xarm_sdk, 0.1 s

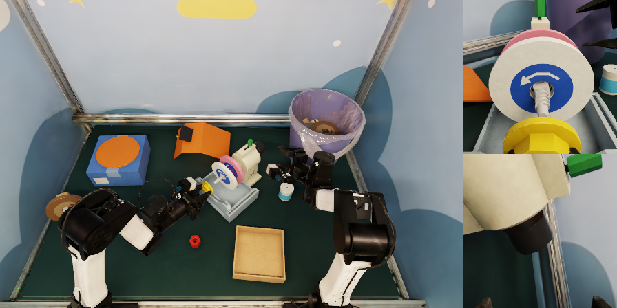R 472 -233 146, 80 55 -24, 37 -13 92, 66. L 354 34 111, 69 -72 -6, -72 -69 0, 33. Camera -133 -43 882, 64 -2 -76, 0 -100 2
right.set_servo_cartesian([472.0, -233.2, 146.2, 104.9, -17.9, 120.0])
right.set_gripper_position(603)
left.set_servo_cartesian([354.0, 34.1, 110.6, 178.8, -86.7, -45.0])
left.set_gripper_position(304)

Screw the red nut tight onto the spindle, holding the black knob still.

right.set_servo_cartesian([476.6, -204.4, 143.0, 99.9, -8.4, 135.9])
right.set_gripper_position(651)
left.set_servo_cartesian([354.0, 34.0, 110.4, 178.5, -86.7, -44.7])
left.set_gripper_position(0)
